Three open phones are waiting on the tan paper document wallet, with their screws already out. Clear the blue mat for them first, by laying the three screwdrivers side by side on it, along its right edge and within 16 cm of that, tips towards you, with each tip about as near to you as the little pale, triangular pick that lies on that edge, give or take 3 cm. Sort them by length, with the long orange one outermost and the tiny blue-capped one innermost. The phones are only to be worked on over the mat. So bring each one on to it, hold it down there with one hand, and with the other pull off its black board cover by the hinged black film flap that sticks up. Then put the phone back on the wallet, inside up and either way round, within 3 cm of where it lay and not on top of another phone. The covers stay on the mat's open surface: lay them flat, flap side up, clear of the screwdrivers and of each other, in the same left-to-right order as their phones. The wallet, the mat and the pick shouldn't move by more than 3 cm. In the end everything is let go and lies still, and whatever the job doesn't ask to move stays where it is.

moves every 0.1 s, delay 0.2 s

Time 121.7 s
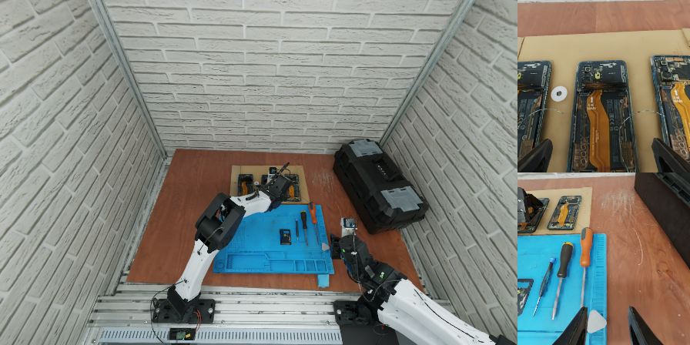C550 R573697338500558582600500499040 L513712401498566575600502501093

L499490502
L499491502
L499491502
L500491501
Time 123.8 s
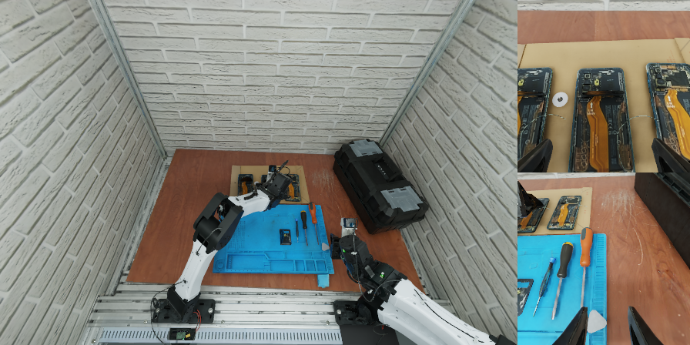C550 R573697338500558582600500499040 L513709402500565576600500500093

L498541500
L498533500
L498524500
L498517501
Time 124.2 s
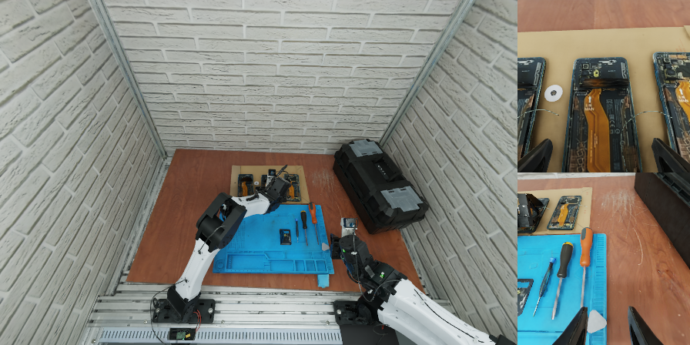C550 R573697338500558582600500499040 L513715401500565576600500500093

L498515500
L497516499
L497517499
L497516499
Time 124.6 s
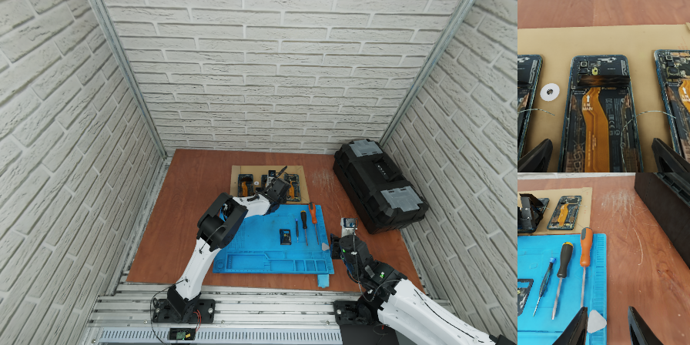C550 R573697338500558582600500499040 L513717402500565576600500500093

L497513499
L497506499500499501460
L497505499499499502460
L497505498499500502460
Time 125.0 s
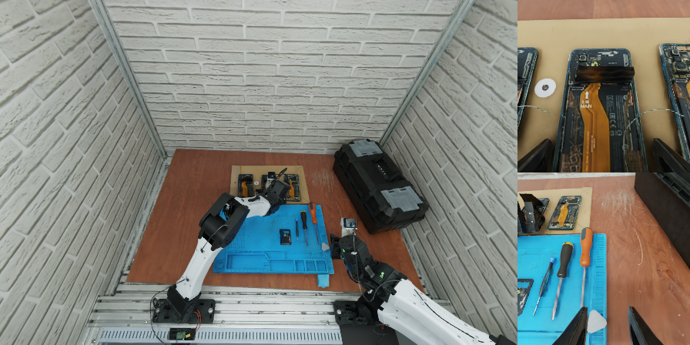C550 R573697338500558582600500499040 L513720402500565576600499501085

L497505498499500502460
L497505498499500502460
L498492499
L498479499
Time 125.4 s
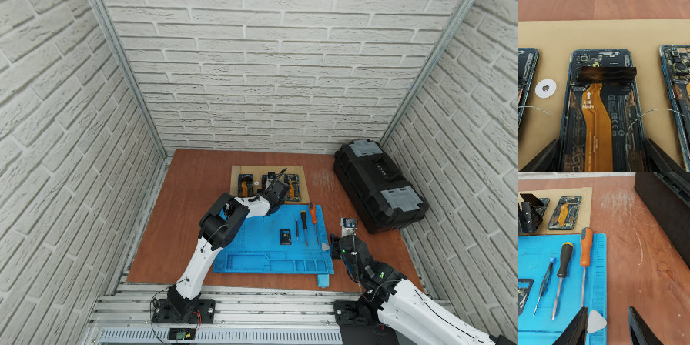C550 R573697338500558582600500499040 L513720402500564576600499501077

L498467499
L499456500
L499458500
L500461501
L501463502503500498490
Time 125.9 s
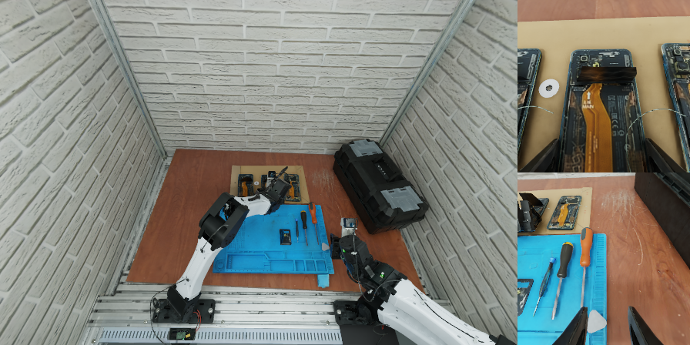C550 R573697338500558582600500499040 L512719401498567574600502501077

L503464504504500497490
L503464504504500497490
L503464504504500497490
L504465505505500496490
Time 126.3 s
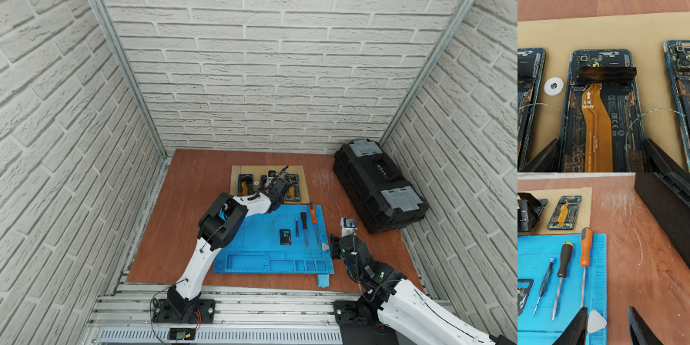C550 R573697338500558582600500499040 L512718401496568573600504501077

L506468508506500495490
L507472510507500494490
L507481509506500495490
L504491505504500497490
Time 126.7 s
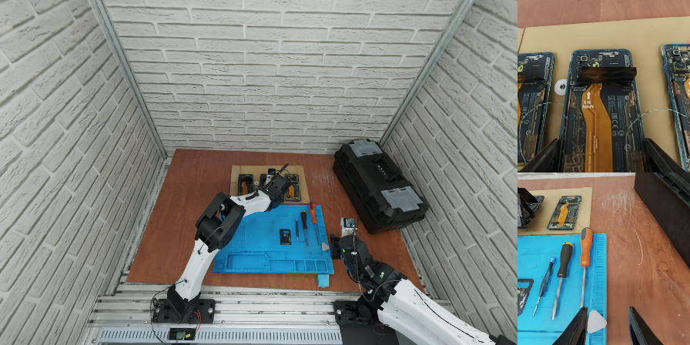C550 R573697338500558582600500499040 L511713400496569573600504501077

L503498503
L502501502
L502502501
L501503500
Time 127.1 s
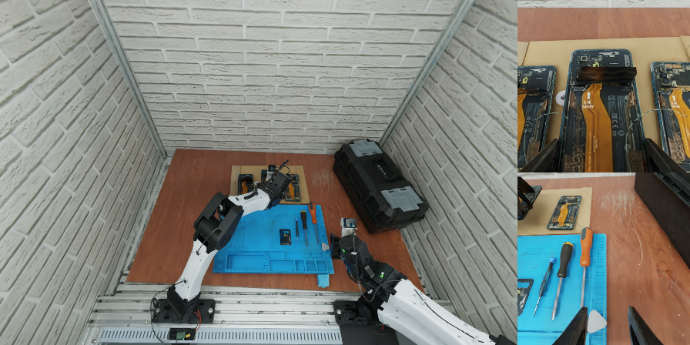C550 R573697338500558582600500499040 L512709402498566575600501501077

L500503500
L500504499
L500504499
L499505499
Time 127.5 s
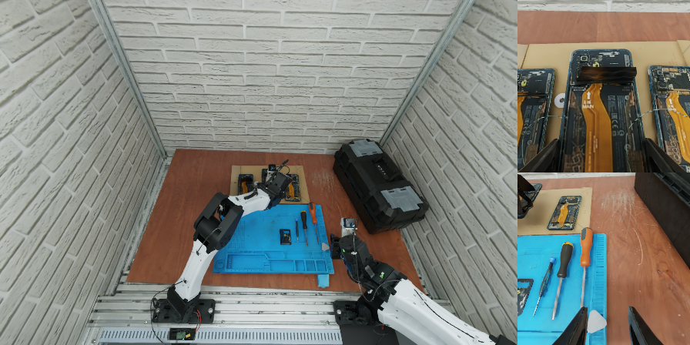C550 R573697338500558582600500499040 L513709402499565576600500501077

L499504499
L500504499
L500502493499508501490
L501499487499516501490
L501497481499524501490
L504486481500528499490
L508477484502530496490
L510475485503531495490
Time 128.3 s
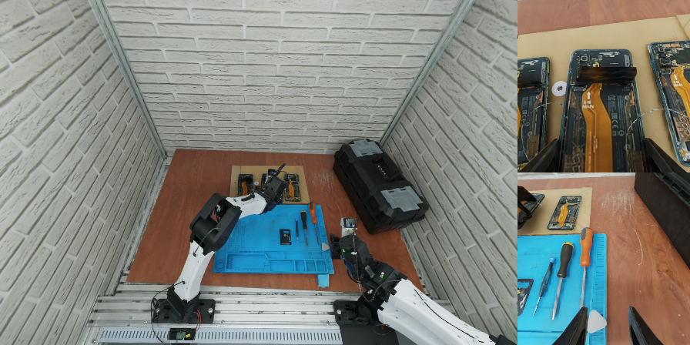C550 R573697338500558582600500499040 L510713397506568573599504489077

L509480482503532496490
L507486480502533497490
L503490478501534497490
L502491478501534497490
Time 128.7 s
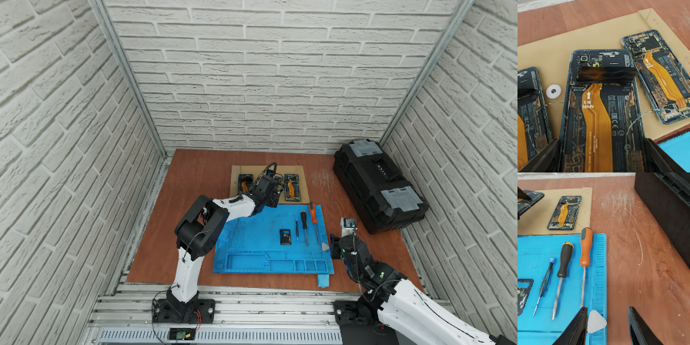C550 R573697338500558582600500499040 L509708393523568570595502467077

L499491478501534496490
L498491478502535496490
R486500503 L499492478502534496490
R471500507499500500500 L499494478502533496490
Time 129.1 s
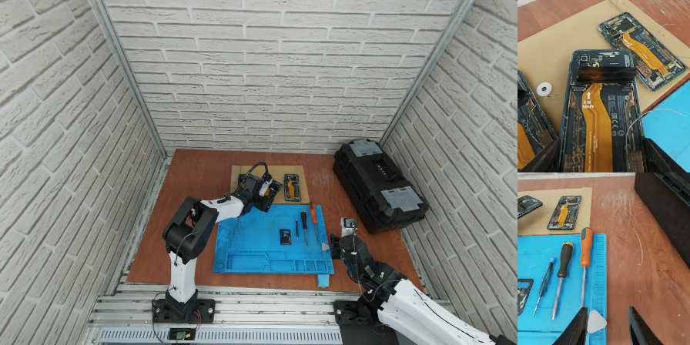C550 R573697338500558582600500499040 L505708388542569559581501441077

R465499509 L501495478501529496490
R462492513501503502500 L500497476499527496490
R461486516504505505500 L499498475498526496490
R456485516504505505500 L497499474498526496490
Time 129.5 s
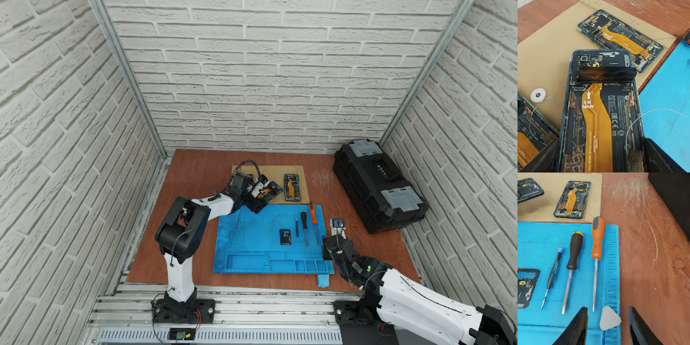C550 R567701338500562579600496504040 L501708386554568550567502425077

R468487513504505505500 L500497476498521496490
R469489512504504504500 L499497476498521496490
R467491511503504504500 L499497475498523495490
R458494512501503502500 L495497474497524495490
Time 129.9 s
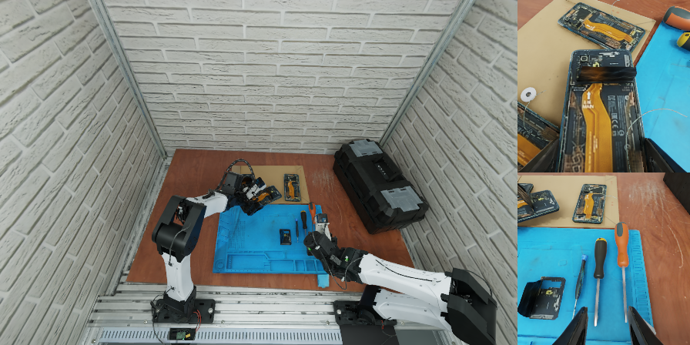C550 R553700341500562578600496502040 L497709383562568539551502414077

R467494510501503502500 L498495478497520495490
R469494510502503502500 L499497478497521494490
R468495510501503502500 L500500476497522494490
R459496511 L496505475496524494490
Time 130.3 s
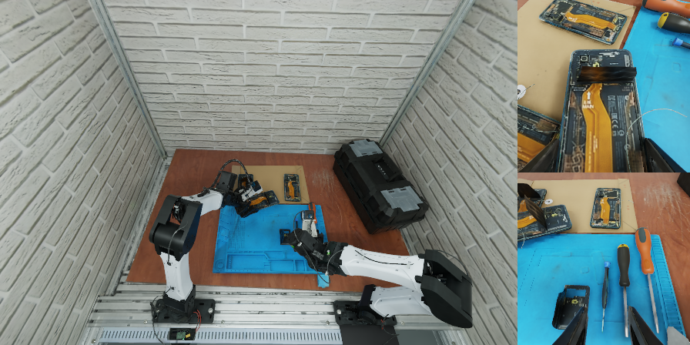C550 R541699344500562579600498502040 L493710380566569529538502408077

R468497508 L498507477494520494490
R470498507 L500516476493520494490
R470500507499502498500 L502523474492521494490
R461500509499502497500 L501527474492522494490
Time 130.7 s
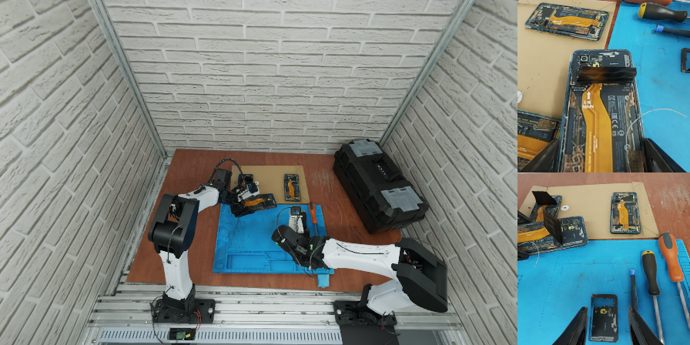C550 R529698347498561579600501501040 L490710378569569521524506403077

R472501506499502497500 L502521477492518493490
R475505507499502497500 L504517479492514492490
R477508510498502496500 L507512480492510491490
R472509513498502496500 L508515480491508492490
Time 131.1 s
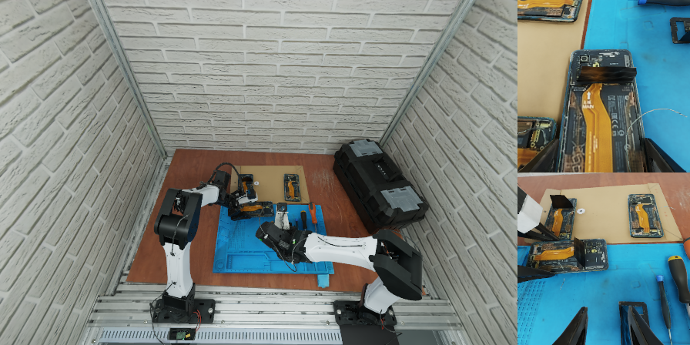C550 R518698350498562579600502501040 L488717376570571511510505401077

R475509511498501496500 L508517479490507493490
R484510510499501497500 L507516478489506494490
R490512509498501496500 L506514479489505495490
R493512510498501497500 L506514478489505496490
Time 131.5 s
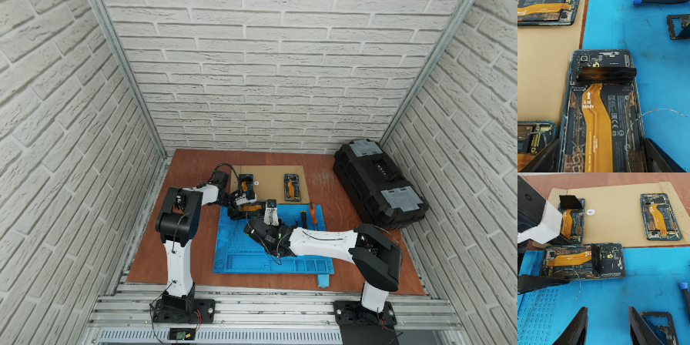C550 R508700355499562578600502500040 L488718377573568509505507400077

R493511510499500497500 L506514478488504496490
R495509509 L506514478488504496490
R495509510 L506514478488504496490
R494508510 L505511479489504496490
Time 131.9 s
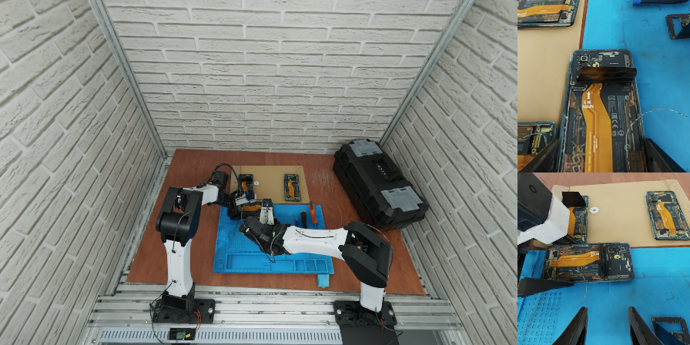C550 R505702357500563578600501500040 L488718377573567509505508400077

R494508510 L504508480490503497490
R494508509 L504508480491502498490
R495507507498499498500 L503508482491502499490
R497506504498499498500 L502507484492501500490
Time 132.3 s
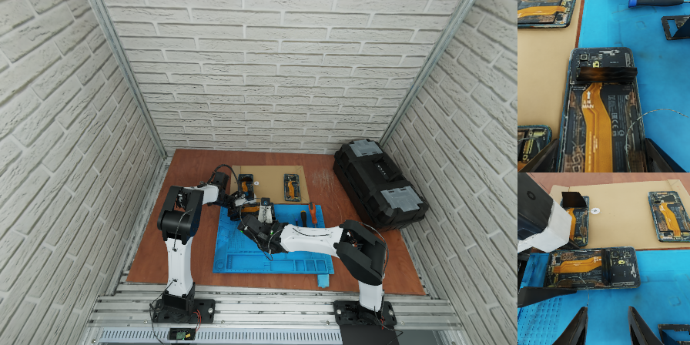C550 R504704359500562578600501499040 L489720376575565506503506400077

R498505503498499498500 L502507487494501501490
R498505502498499498500 L501506490495500501490
R499505502498499498500 L500506493497500502490
R499505502498500498500 L500505495
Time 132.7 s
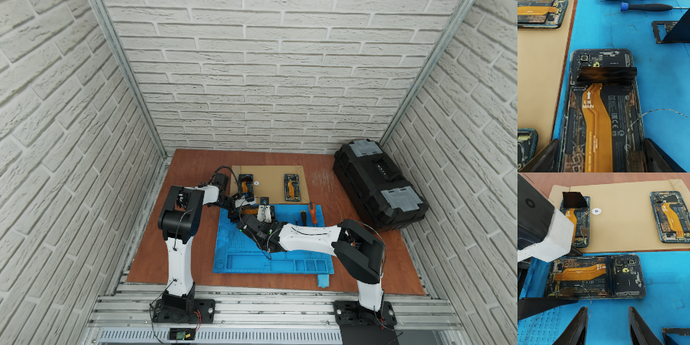C550 R503704360500562578600501499040 L489720374577564502502501400077

R500505502498500498500 L499505496
R501504501498500498500 L499505496
R502503499 L499505496
R502502499 L499505496
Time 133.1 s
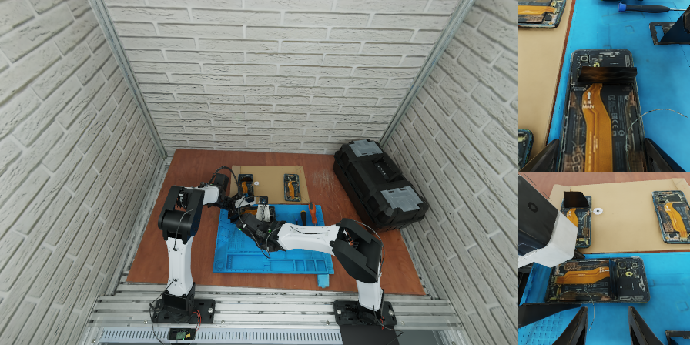C550 R503704361500563578600501499040 L490720373577564501502500400077

L499505497
L499505497
L499505497
L499505497
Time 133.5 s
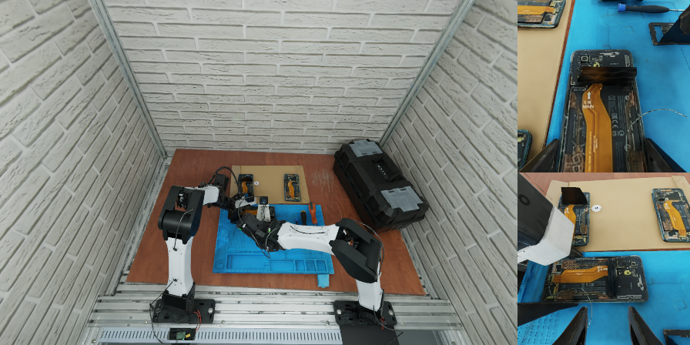C550 R503705360501564577600499500040 L490720373577564501502500400077

L499505497
L499505497
L499505497
R500505506 L499505497
R502510513 L499505497
R502514518 L499505497
R501514521 L499505497
R500513520502500501500 L499505497
R499512520 L499505497
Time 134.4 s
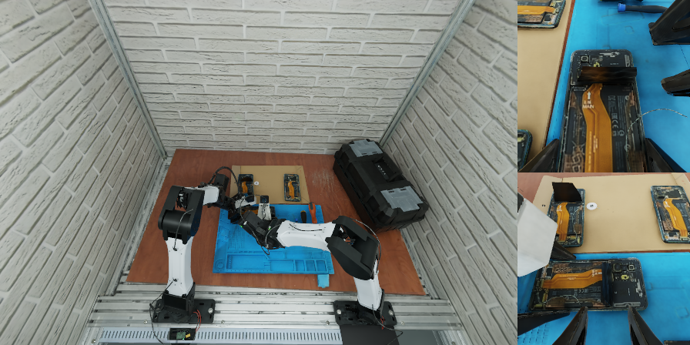C550 R505709364503565576600497498040 L490720373577564501502500400077

R501511518 L499505497
R503508517502499502500 L499505497
R501504511502499503500 L499505497
R500502505 L499505497
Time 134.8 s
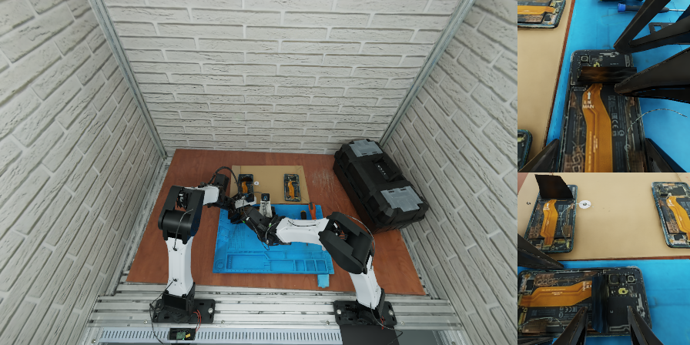C550 R507714370504564576600496498040 L490720373577564501502500400077

R499504500 L499505497
R500505498 L499505497
R501505497 L499505497
R502505497 L499505497
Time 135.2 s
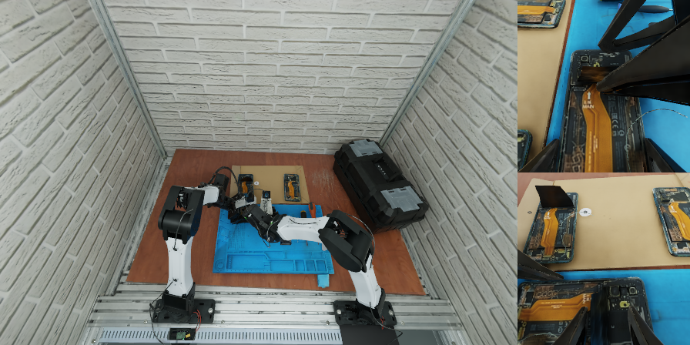C550 R506713373502563577600499498040 L490720373577564501502500400077

R502505497499500499460 L499505497
R500502499500500500460 L499505497
R500501499500500500482 L499505497
L499505497
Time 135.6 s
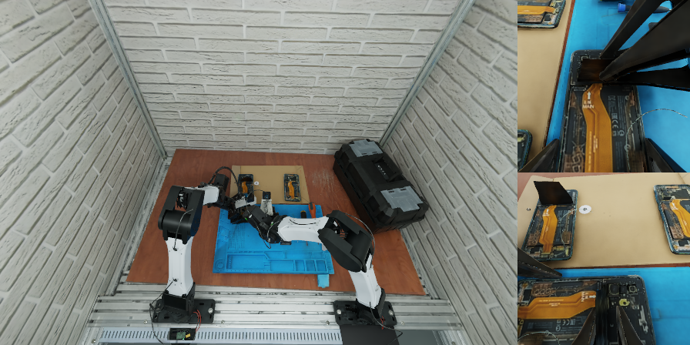C550 R507714372502563577600499498010 L490720373577564501502500400077

L499505497
L499505497
R501496499 L499505497
R502492499 L499505497
R503489500 L499505497
R503486499 L499505497
R503484499 L499505497
R503481499 L499505497
R506470496 L499505497
R509459493 L499505498
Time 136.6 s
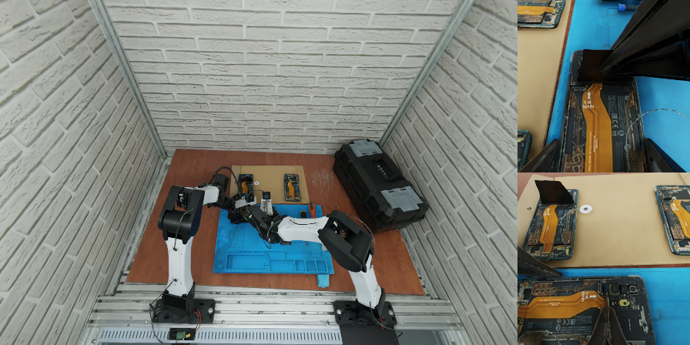C550 R507714372502564577600498499002 L490720373577564501502500400077

R514452482 L498505499
R517447474 L496506502500499503490
R518455471 L496505503500498503490
R515473464 L496505502500498503490
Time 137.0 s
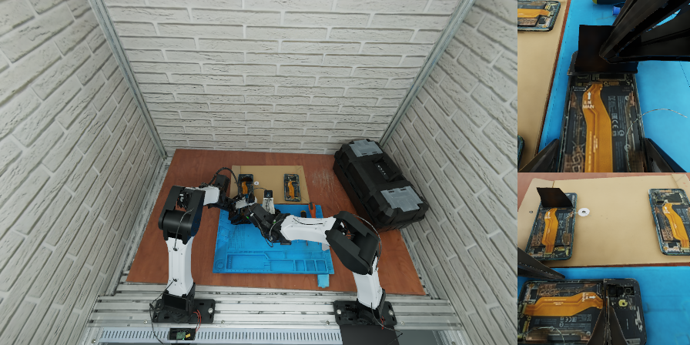C550 R509708370502565576600499499002 L491720372578563499500499400077

R516487461501500498500 L496505502500498503490
R517494459 L496505502500498503490
R515491463 L496496503500498503490
R512487470503502502500 L496488504500498503490
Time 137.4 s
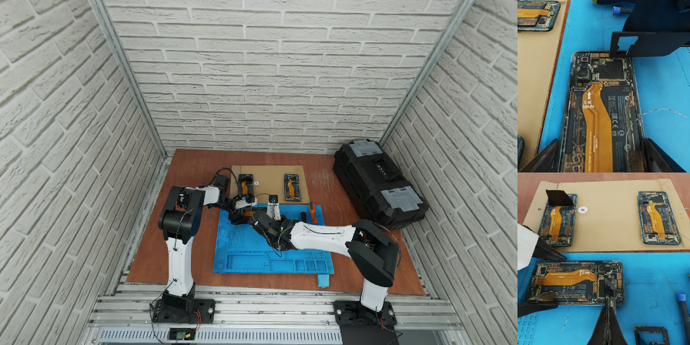C550 R513703358501565576600497501002 L491720372578563499500499400077

R512489474503502502500 L496483504499498503490
R511488481503503502500 L496480504500498503490
R508486490503503502500 L496476506501498503490
R505484497503503502500 L496473508503498502490
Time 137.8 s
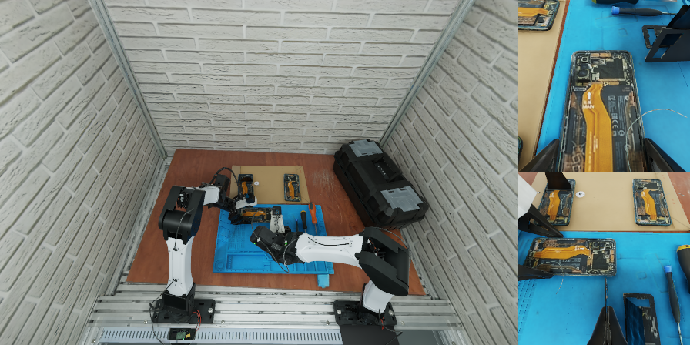C550 R515704349501565576600497502002 L491720371578563499500498400077

R504485500503502501500 L496470509504498502490
R504485500503502501500 L496468512506499501490
R503484500503501501500 L497465515507498500490
R502484500503501501500 L497463518509498499490
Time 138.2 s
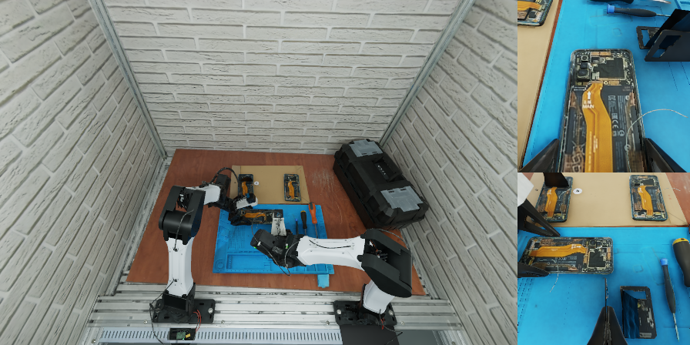C550 R517705346501566575600497501002 L490719369576565494500491400077

R501486500503501501500 L497461521511498499490
R500490500 L497462523512498498490
R499495501 L498462525514498497490
R498497501 L498463527515498497490
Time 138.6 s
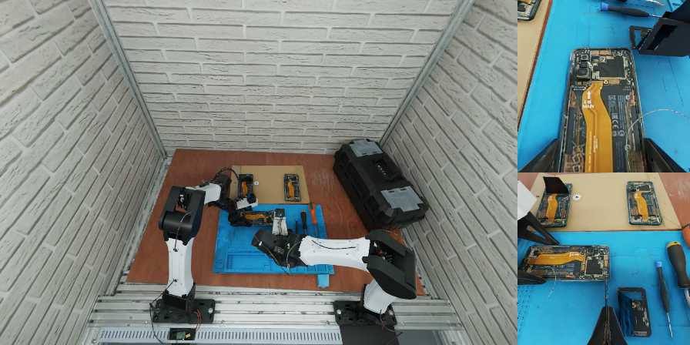C550 R518702346502564577600498500002 L490719367574566490500486401077

R497497501 L498464527515498497490
R497497501 L498464527515498496490
R498498501 L498464528515498496490
L499465527515498496490
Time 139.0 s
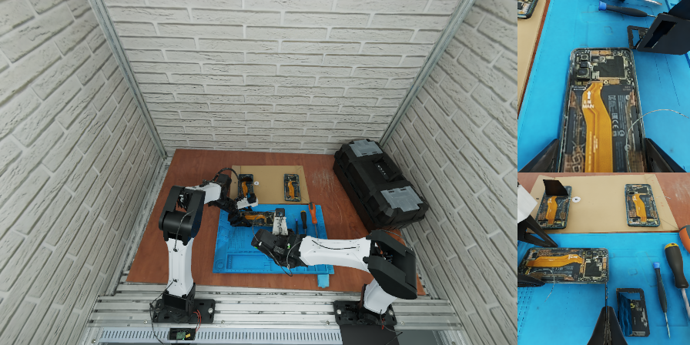C550 R518701346502564577600497499002 L490718366573567490500485401077

L501469525514499496490
L500480518510499497490
L499493510505499498490
L499502504
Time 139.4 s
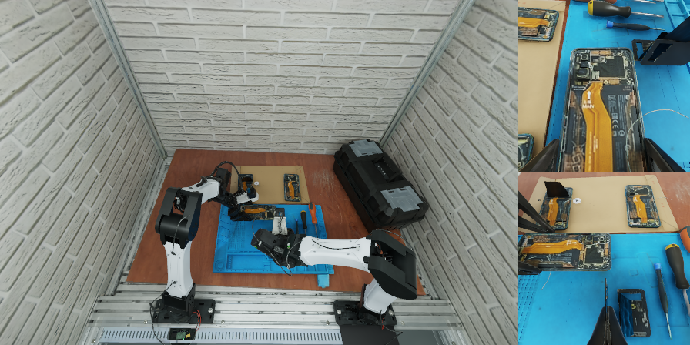C550 R517701346502563577600498499002 L490711370574567495500493400077

L500503501
L500503499
L501503498
L500503498
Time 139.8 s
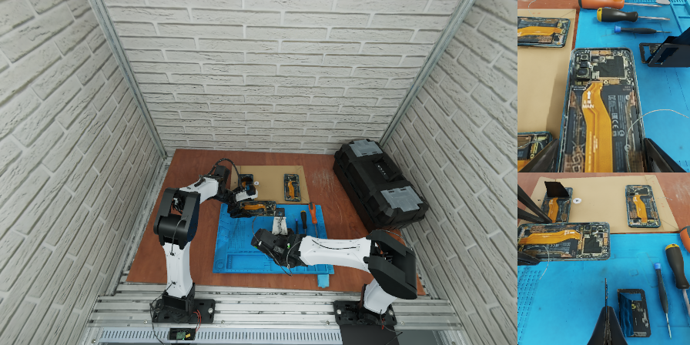C550 R517701346502563577600498499002 L490709373575566500501498400077

L500503498
L500503497
L501503497
L501503497
L501503498
L501503498
L501502499
R497508498500500503500 L500502499
R494515496500500505500 L500502499
R487522496500500507500 L500502499
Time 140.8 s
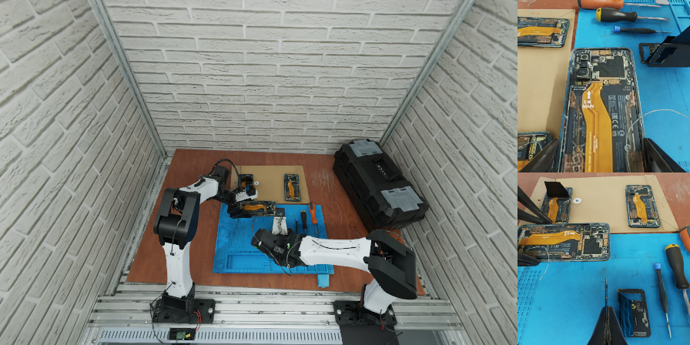C550 R517701346502563577600498499002 L490709373575566499501498400077

R484528495499499507500 L500502500
R480533496498499506500 L500502500
R481537496498500506500
R483538496497500506500
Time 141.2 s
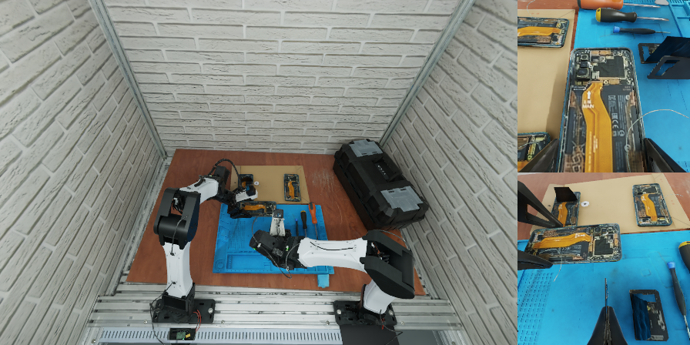C550 R513702346497562579600506499002 L490709373575566499501497400077

R485536496498500507500
R491541495496499503500 L506498504501492500490
R499545494495499498500 L511497509501483500490
R507541494495499495500 L515495513501476500490
